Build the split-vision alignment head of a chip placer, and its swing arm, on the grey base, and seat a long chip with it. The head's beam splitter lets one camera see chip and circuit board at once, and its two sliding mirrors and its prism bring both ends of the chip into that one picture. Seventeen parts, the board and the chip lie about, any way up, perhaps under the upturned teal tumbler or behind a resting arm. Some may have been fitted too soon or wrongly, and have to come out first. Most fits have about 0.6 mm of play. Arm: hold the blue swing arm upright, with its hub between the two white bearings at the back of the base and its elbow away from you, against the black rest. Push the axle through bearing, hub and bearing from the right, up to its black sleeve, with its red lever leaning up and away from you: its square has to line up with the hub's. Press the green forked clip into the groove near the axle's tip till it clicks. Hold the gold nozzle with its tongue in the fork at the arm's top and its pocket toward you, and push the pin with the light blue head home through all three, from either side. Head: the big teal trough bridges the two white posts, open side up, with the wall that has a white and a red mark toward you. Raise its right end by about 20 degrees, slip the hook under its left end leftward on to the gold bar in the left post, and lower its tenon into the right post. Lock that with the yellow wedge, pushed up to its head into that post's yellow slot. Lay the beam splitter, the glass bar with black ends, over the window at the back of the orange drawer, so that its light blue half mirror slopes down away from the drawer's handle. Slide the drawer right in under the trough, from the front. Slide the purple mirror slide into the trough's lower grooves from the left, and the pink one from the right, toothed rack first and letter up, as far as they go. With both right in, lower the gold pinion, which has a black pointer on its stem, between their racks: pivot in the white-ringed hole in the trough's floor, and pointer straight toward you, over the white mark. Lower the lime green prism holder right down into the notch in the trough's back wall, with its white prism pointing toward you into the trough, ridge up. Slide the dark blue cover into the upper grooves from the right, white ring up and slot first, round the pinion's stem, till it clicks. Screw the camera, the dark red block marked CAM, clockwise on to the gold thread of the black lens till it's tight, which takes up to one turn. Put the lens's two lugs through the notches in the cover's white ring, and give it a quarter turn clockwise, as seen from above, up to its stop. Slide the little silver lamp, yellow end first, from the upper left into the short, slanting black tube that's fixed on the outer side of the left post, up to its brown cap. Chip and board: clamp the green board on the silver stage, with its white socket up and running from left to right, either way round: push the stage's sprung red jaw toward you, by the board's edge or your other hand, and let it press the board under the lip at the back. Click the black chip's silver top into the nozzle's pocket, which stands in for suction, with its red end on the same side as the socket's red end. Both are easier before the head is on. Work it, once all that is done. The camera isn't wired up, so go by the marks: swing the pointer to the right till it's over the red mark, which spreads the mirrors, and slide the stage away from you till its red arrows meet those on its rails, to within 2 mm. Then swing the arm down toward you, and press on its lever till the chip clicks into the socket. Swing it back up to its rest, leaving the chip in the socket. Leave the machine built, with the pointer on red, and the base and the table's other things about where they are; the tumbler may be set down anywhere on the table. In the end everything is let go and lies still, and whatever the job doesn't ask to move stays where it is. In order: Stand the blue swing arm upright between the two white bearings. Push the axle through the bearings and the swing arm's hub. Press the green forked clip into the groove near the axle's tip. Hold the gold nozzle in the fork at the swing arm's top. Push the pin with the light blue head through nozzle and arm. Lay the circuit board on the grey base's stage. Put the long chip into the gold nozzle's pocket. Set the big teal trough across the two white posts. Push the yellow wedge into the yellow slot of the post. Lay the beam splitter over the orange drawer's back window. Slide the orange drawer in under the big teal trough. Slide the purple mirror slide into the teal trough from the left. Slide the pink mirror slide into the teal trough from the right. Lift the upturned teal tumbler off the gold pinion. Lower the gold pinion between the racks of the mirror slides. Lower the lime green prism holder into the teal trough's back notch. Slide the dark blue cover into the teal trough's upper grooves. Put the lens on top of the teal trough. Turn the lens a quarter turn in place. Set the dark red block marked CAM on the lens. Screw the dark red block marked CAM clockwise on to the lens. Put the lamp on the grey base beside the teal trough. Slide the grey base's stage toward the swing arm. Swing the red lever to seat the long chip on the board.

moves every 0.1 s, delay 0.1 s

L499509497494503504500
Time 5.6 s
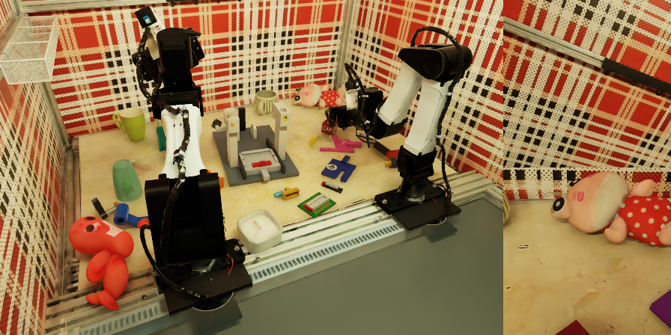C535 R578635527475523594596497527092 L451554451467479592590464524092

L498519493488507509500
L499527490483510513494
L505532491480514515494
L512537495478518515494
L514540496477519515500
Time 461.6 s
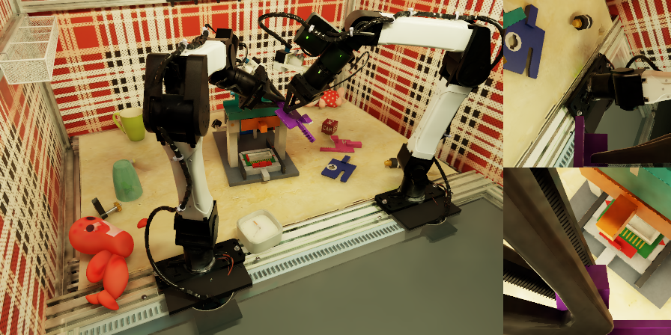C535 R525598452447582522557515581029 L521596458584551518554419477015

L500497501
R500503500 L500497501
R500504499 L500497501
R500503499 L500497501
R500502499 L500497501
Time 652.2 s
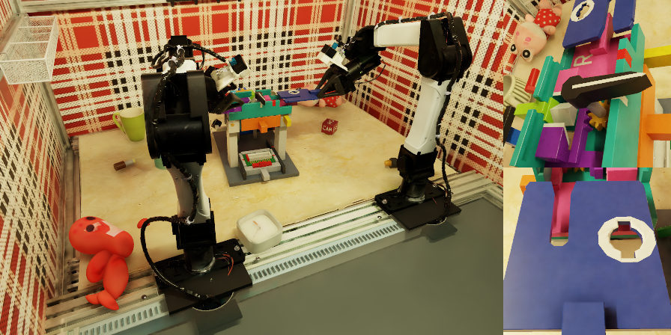C535 R550606493416549475474504596018 L493595468569542559536551422050

R493498503505501500490
R495498503505501500490
R497498504505501500490
R499499504505501500490
R500499505505501500490
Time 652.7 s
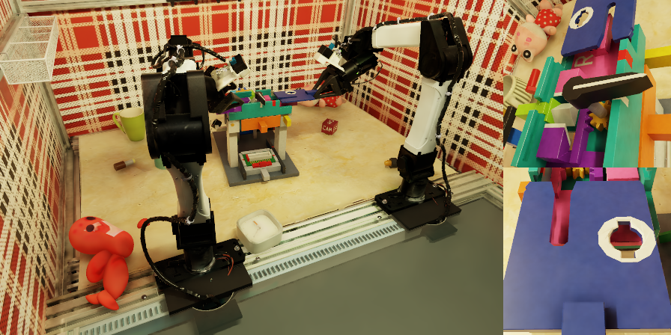C535 R547606492416548475474504596018 L493595468569542559536551422050

R500499504505501500490
R500498504505501500490
R501498503505501500490
R501500503504501499490
R501502502
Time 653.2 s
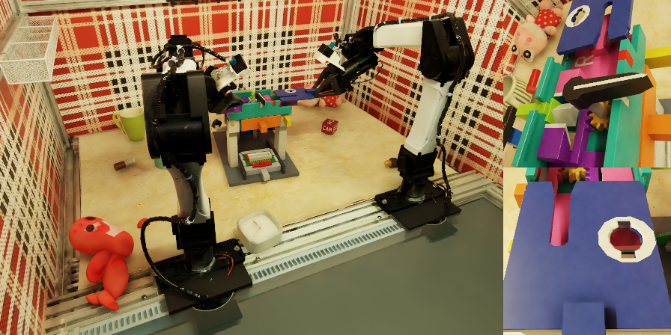C535 R547605493415548477475501597018 L493595468569542559536551422050

R501503502
R500502501
hold
hold
hold
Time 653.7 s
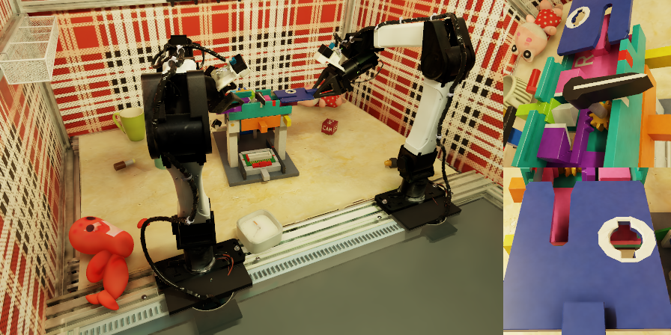C535 R547606493416550479475500597018 L493595468569542559536551422050

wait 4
R499499500
hold
R498499500
hold
R498499500
hold
R498499500
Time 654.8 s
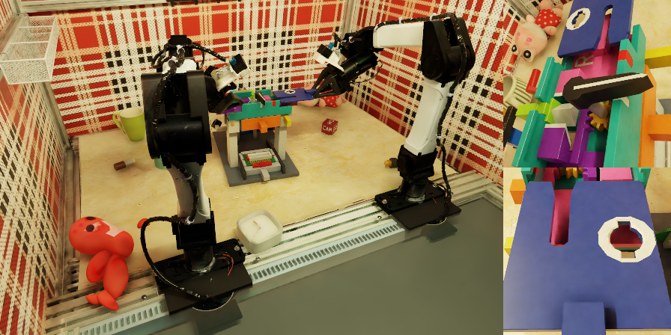C535 R547606493416550478475501597018 L493595468569542559536551422050

hold
R498500500
hold
R499500500
R499500500
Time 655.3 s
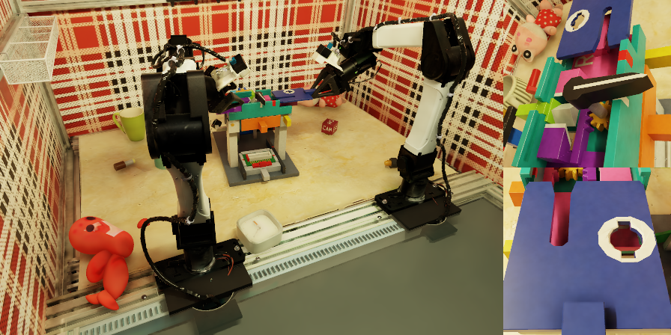C535 R546606493416550478475501597018 L493595468569542559536551422050

R498500500
hold
R498500500
R498500500
R498500500
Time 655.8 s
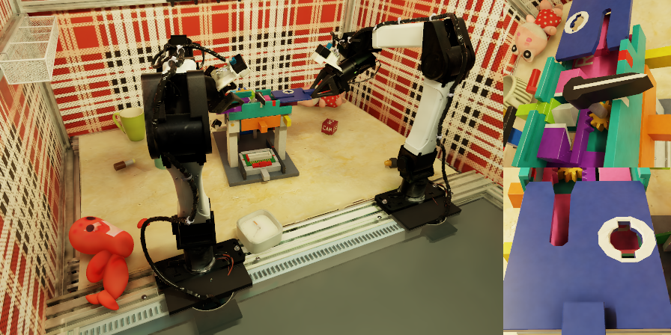C535 R545606493416550478475500597018 L493595468569542559536551422050

R497500499
R497500499
R498500500
hold
hold
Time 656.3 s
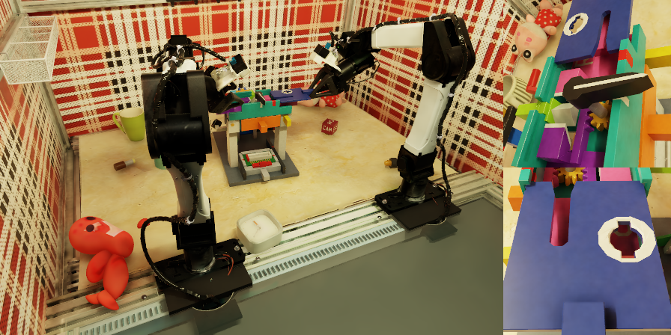C535 R544606492416550478475500597018 L493595468569542559536551422050

hold
R497500499
R494500498500500501490
R490500497
R488500497
R487500497
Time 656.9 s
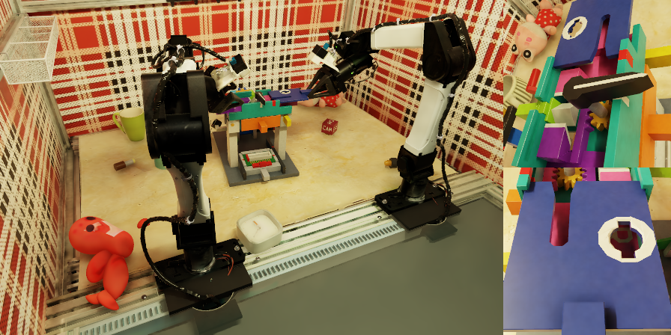C535 R543606492416549478475500597018 L493595468568542559536551422050

R486500497
R486499497
R487499497
R491500498
R492500498
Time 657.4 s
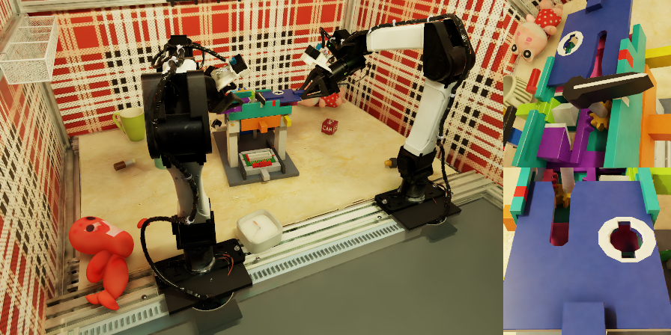C535 R537606491416549478475500597018 L493595468568542559536551422050

R492500498
R491500498
R491500498
R491500498
R494500499
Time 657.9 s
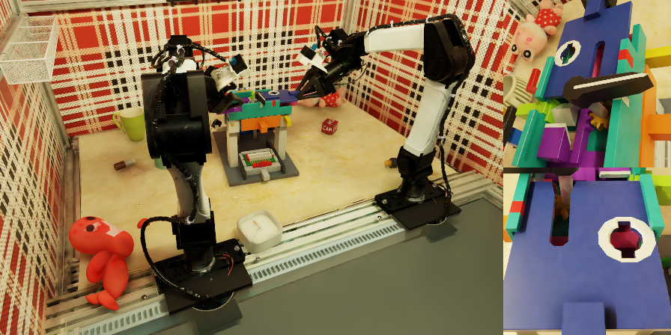C535 R534606490416549478475500597018 L493595468568542559536551422050

R496500500
hold
hold
R497500500
R494500499
R491500498
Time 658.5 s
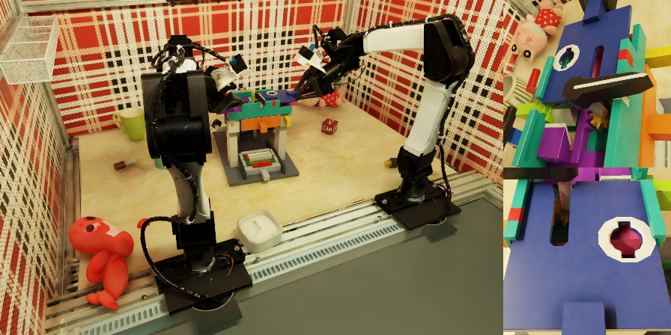C535 R533606490416549478475501597018 L493595468568542559536551422050

R488500498
R487500497
R487500497
R486500497
R487500497
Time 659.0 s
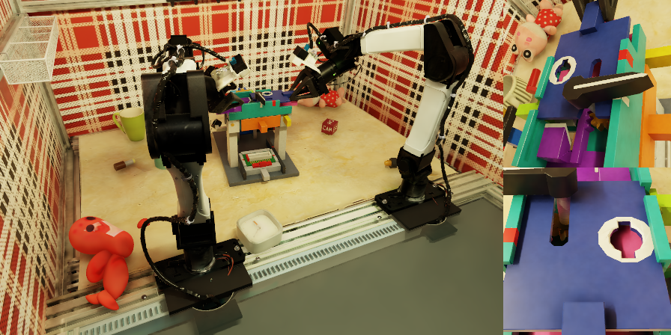C535 R529605488416550479476500597018 L493595468568542559536551422050

R489501498
R487501498
R485501497
R483500497
R482500496
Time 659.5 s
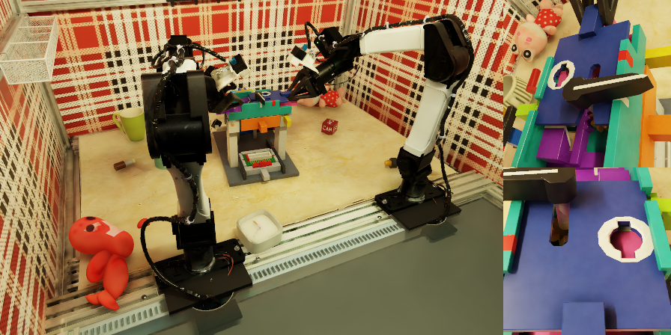C535 R528605488416550480476500597018 L493595468568542559536551422050

R481501496
R482500496
R483501497
R484501497
R485501497
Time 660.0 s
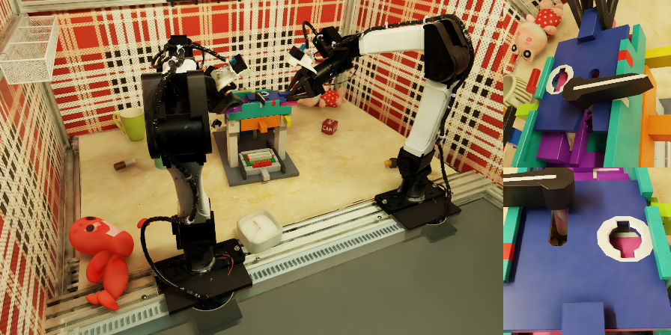C535 R527605488416551480477500597018 L493595468568542559536551422050

R485501497500498502490
R485501497500498502490
R485501497500498502490
R485501497500498502490
R486501497500498502490
R486501497500498502490
R486501497500498502490
R486501497500498502490
R486501497500498502490
R492501499500498502490
R497501501500498503490
R497501502500498503490
R498501502500498503490
R499500502500498502490
R498500500500497503490
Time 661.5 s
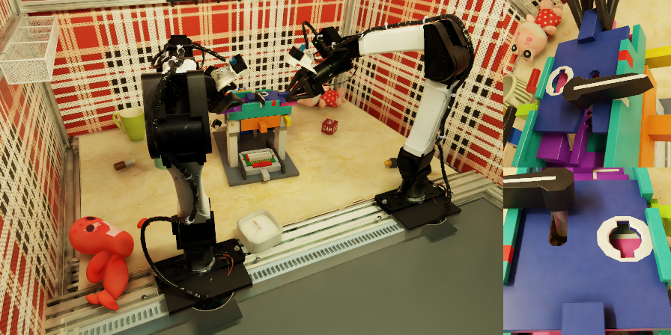C535 R526606488416550480477500597018 L493595468568542559536551422050

R497500499499497503490
R496500499499497502490
R496500499500497503490
R495500499499497503490
R494500498499497503490
R493500498499497502490
R492500498500497503490
R490500498500497503490
R489500497500497503490
R488500497500497503490
R487500497499497502490
R486500497499497502490
R485499497499497502490
R486499497499497502490
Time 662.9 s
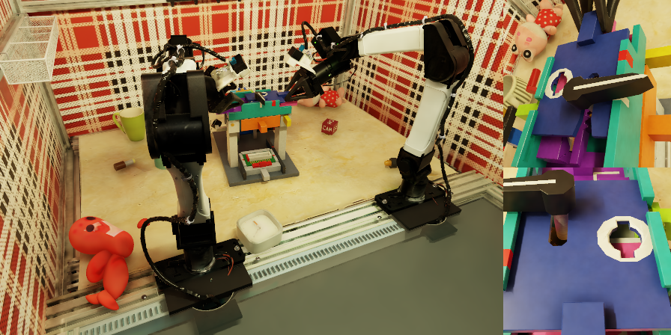C535 R525606487416550480476499597018 L493595468568542559536551422050

R491499498499498502490
R493499498
R494499498499498502490
R494499499500497502490
R494499499500497502490
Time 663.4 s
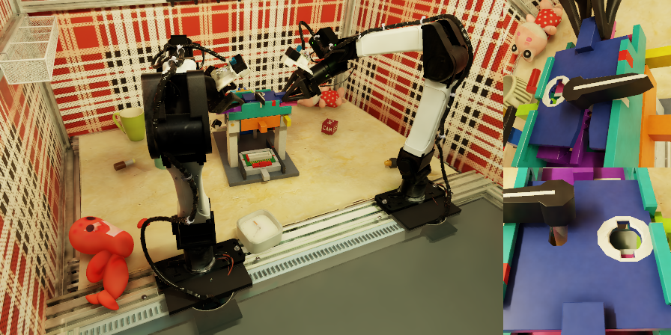C535 R523606487416550480477500597018 L493595468568542559536551422050

R496499499
R497499499
R497499499
R498499499
R498499499
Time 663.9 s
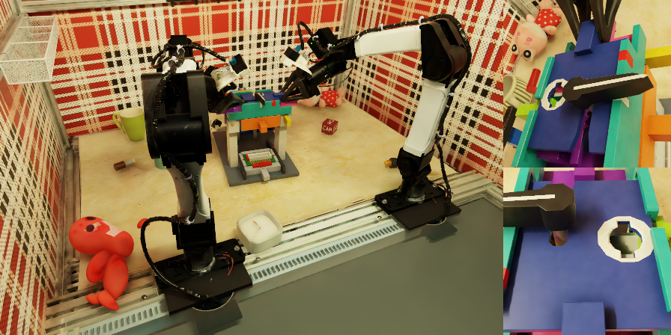C535 R523606487416549479475500597018 L493595468568542559536551422050

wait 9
R498499499
R497498499
R495498498
R494498497
R493497497
R492496496501499502490
R491496496
R490495495501498502490
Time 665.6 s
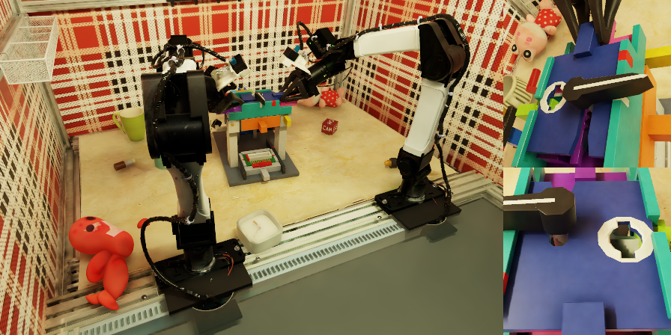C535 R522606487416549478475500597018 L493595468568542559536551422050

R491494495501498502490
R491494495501498503490
R493494494501498503490
R494493495501498503490
R494493495501498503490
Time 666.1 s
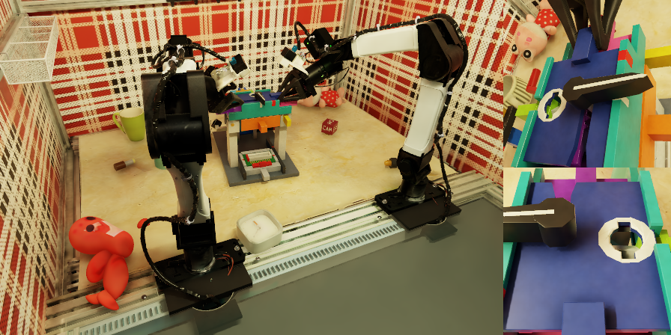C535 R520606487415548477474500597018 L493595468568542559536551422050

R494493495501498503490
R494493495501498503490
R494493495501498503490
R494493495501498503490
R494493495501498503490
R494493495501498503490
R494493495501498503490
R494493495501498503490
R494493495501498503490
R494493495501498503490
R494493495501498503490
R494494495501498503490
R494493495501498503490
R494493495501498503490
R496495497501499502490
R497497499501500501490
R498497500
R500499501501501500490
R501500502500502499490
R501500502500502499524
R501500502500502499524
R501500502501502499520
R505501508501504498500
R506502509501505497500
R506502507501505497500
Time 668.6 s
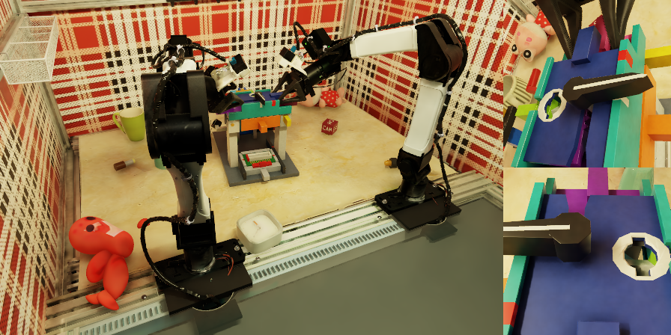C535 R519605485415547475471500596040 L493595468568542559536551422050

R505502507501504497500
R505501505501504498500
R504501503500503498500
R503500500
R502499498
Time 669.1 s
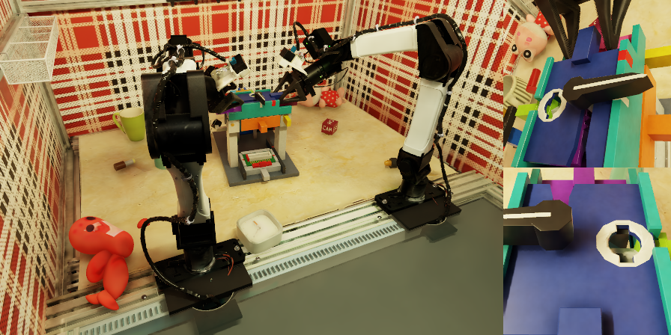C535 R520606487415549478474499597040 L493595468568542559536551422050

R502499498
R501499498
hold
R501502499
hold
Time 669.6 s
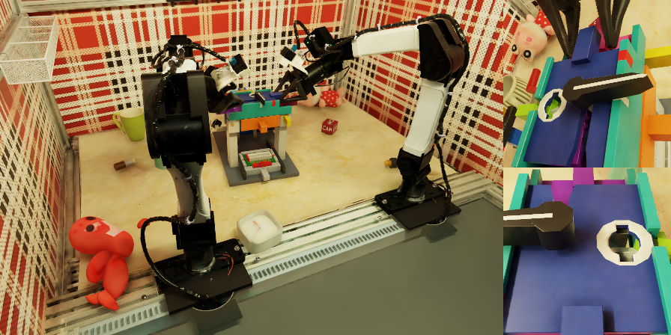C535 R520605487415549479475499597040 L493595468568542559536551422050

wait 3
R508494502
R517487504
R528480506501499496500
R534472505503498494500
R530474500503497494500
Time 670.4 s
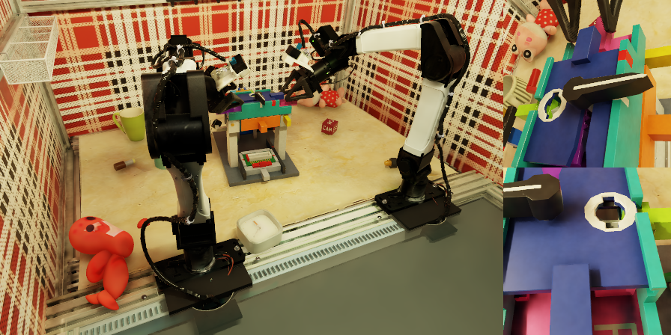C535 R526604490417552481479502598040 L493595468568542559536551422050

R535484496502498488500
R541493495501499482500
R535497497501499483500
R538505497502499480500
R542515495501499477500
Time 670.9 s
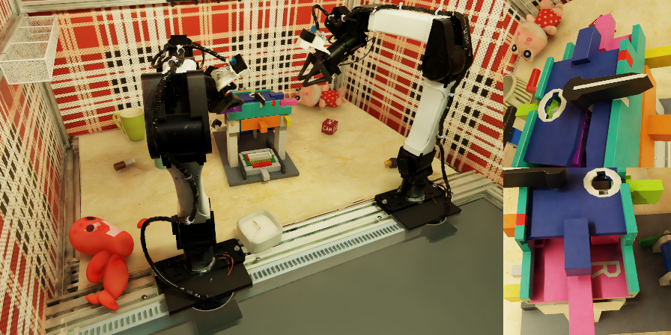C535 R539595491424563485480500598040 L493595468568542559536551422050

R536515496500500480500
R537518496501500479505
R538522494502500478505
R532518495502500481500
R534521493503500480505
